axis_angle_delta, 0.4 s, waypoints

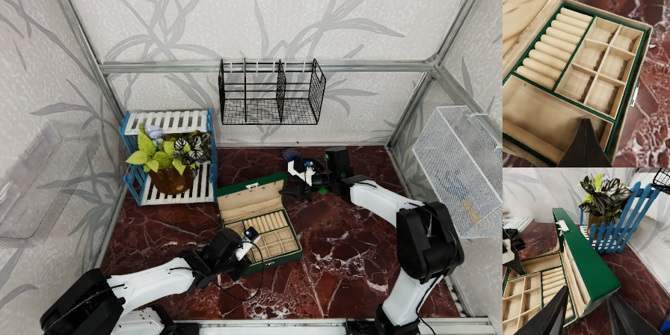R 391 -48 186, 17 93 -33, 98 -14 12, 52. L 209 76 56, 42 -49 -76, -76 -65 0, 0. Camera -123 56 885, 64 0 -77, -1 -100 -1

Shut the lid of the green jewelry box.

right position: -5.0 -1.7 0.9; rotation: -0.08 -0.98 0.18 24.9; gripper: 4.7
left position: -0.7 0.9 1.2; rotation: 0.72 0.69 0.10 3.3; gripper: 0.0
